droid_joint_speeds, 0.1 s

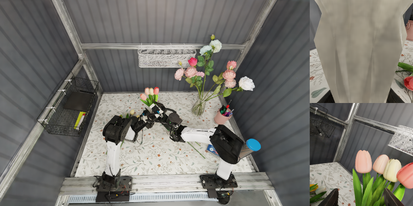R joints 48 106 59 56 9 -24, 372 88 280, 76 64 15, 55 -75 37, 60. L joints -18 125 41 77 33 3, 423 74 80, 63 -77 -10, -77 -64 2, 61. Camera -110 74 887, 64 -1 -77, -2 -100 0

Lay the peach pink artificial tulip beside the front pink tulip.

[-0.01, 0.08, 0.12, -0.06, -0.03, 0.12, 0.33, 0.00, 0.00, 0.00, 0.00, 0.00, 0.00, 0.40]
